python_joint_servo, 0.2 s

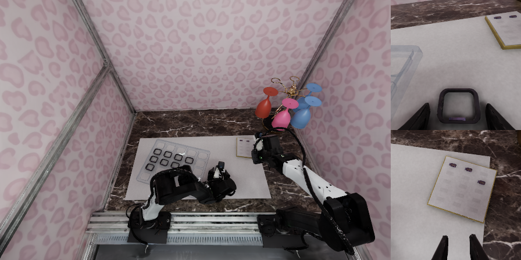R joints 14 71 42 -23 1 2, 315 -228 108, 57 12 -81, 21 -98 0, 27. L joints -71 119 48 26 -52 -36, 257 -39 15, 88 -15 -46, -18 -98 -3, 67. Camera -117 36 887, 60 6 -79, 4 -100 -5
right.servo_j([0.245, 1.248, 0.726, -0.409, 0.020, 0.036])
right.gripper.move(0.027)
left.servo_j([-1.236, 2.072, 0.830, 0.459, -0.903, -0.622])
left.gripper.move(0.067)

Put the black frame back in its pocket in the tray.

right.gripper.move(0.030)
left.servo_j([-1.216, 1.993, 0.813, 0.428, -0.825, -0.529])
left.gripper.move(0.076)
